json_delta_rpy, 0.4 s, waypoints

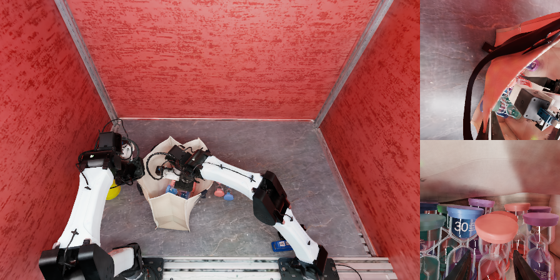R 302 160 90, 19 31 -93, 98 -14 15, 47. L 278 294 206, 41 -24 -88, 20 -92 34, 2. Camera -120 58 888, 63 -2 -77, 0 -100 2

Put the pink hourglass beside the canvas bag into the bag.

{"right": {"position": {"x": -16.8, "y": -63.1, "z": 137.7}, "rotation": {"roll": 12.7, "pitch": 3.3, "yaw": -23.0}, "grip": 0.52}, "left": {"position": {"x": 0.2, "y": 0.2, "z": 0.0}, "grip": 0.00}}
